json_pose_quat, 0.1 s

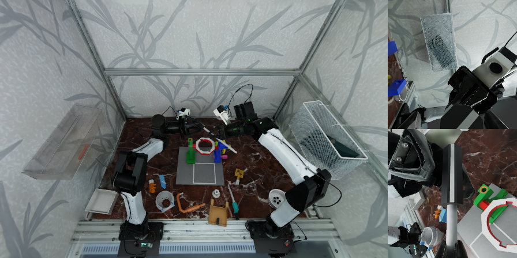R 346 -25 310, 22 81 -55, 58 -56 -60, 10. L 396 35 308, 1 -100 8, -9 8 99, 61. Camera -111 61 894, 64 -1 -77, -1 -100 0
{"right": {"position": [0.346, -0.025, 0.310], "rotation": [0.413, -0.850, -0.225, -0.238], "gripper": 0.010}, "left": {"position": [0.396, 0.035, 0.308], "rotation": [0.733, 0.678, -0.029, 0.035], "gripper": 0.061}}

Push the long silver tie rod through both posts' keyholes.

{"right": {"rotation": [0.413, -0.850, -0.225, -0.237], "gripper": 0.000}, "left": {"position": [0.397, 0.026, 0.315], "rotation": [0.736, 0.675, -0.037, 0.043], "gripper": 0.062}}
